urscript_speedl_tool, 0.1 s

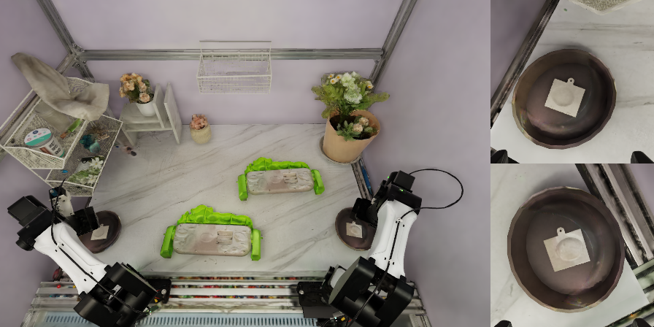R 386 752 324, 14 97 21, 87 -2 -49, 77. L -511 722 305, -25 85 46, 90 2 44, 78. Camera 894, -1 81 59, 100 1 0

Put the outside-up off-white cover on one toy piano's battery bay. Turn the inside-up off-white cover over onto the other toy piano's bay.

speedl(in_tool([-0.005, -0.011, -0.003, 0.03, 0.00, -0.05]), a=5) # right
rq_move(38) # right
speedl(in_tool([0.000, 0.009, 0.009, -0.05, -0.02, 0.01]), a=5) # left
rq_move(37) # left
